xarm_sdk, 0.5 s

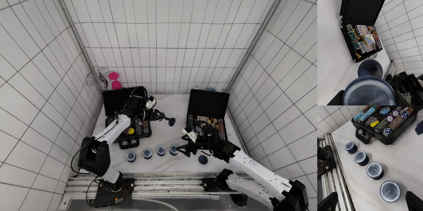R 180 -69 191, 25 81 -53, 82 -47 -32, 92. L 334 49 238, 18 -88 -44, -42 -47 77, 61. Camera -122 66 892, 64 -1 -77, -1 -100 0
right.set_servo_cartesian([179.9, -69.2, 190.7, -148.9, -51.8, 35.0])
right.set_gripper_position(840)
left.set_servo_cartesian([334.0, 48.9, 237.9, 119.8, -27.4, -3.1])
left.set_gripper_position(560)

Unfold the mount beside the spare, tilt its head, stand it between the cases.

right.set_servo_cartesian([185.1, -64.5, 158.8, -164.1, -39.4, 41.4])
right.set_gripper_position(841)
left.set_servo_cartesian([397.2, 57.8, 188.6, 140.6, -25.5, -12.5])
left.set_gripper_position(185)
